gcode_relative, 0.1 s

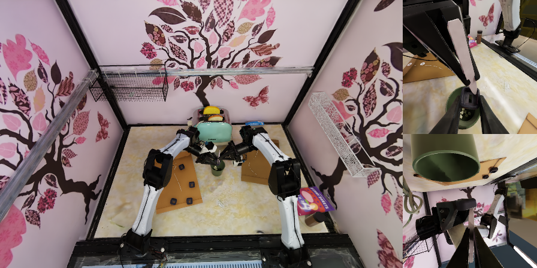R 393 -21 178, -29 89 -35, -96 -25 15, 9. L 396 8 131, -29 -89 -36, -95 31 0, 30. Camera -85 39 907, 65 5 -76, 8 -100 0

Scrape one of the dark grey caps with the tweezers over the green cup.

T1 G91 G1 X2.2 Y3.4 Z-0.1 A0.9 B-2.5 C0.8 S0.0
T2 G91 G1 X0.0 Y0.0 Z0.0 A0.0 B0.0 C0.0 S20.3
